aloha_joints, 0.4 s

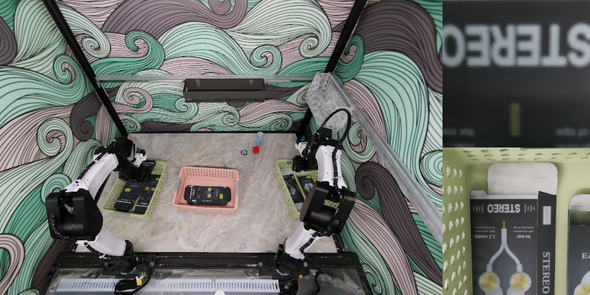R joints -22 100 89 -65 -9 -28, 359 -421 164, 30 5 -95, 12 -99 -1, 54. L joints 5 93 75 -64 7 11, 319 307 129, 16 -11 -98, -13 -99 9, 71. Camera -133 -66 883, 65 1 -76, 0 -100 -1
[0.085, 1.619, 1.309, -1.117, 0.123, 0.185, 0.75, -0.381, 1.737, 1.552, -1.127, -0.154, -0.480, 0.58]

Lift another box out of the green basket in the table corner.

[0.081, 1.651, 1.121, -0.900, 0.125, 0.176, 0.70, -0.360, 1.908, 1.375, -0.605, -0.261, -0.412, 0.78]
